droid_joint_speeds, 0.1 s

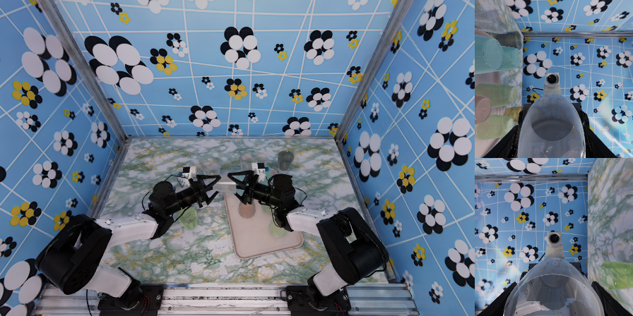R joints 26 90 35 55 -42 91, 319 -23 219, 38 93 0, -1 0 -100, 71. L joints -30 86 31 56 30 -90, 314 26 218, 49 -87 0, 0 0 100, 61. Camera -112 -50 876, 63 1 -77, 0 -100 -1

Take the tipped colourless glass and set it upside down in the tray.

[0.00, 0.00, 0.00, 0.00, 0.00, 0.00, 0.00, 0.00, 0.00, 0.00, 0.00, 0.00, 0.00, 0.78]
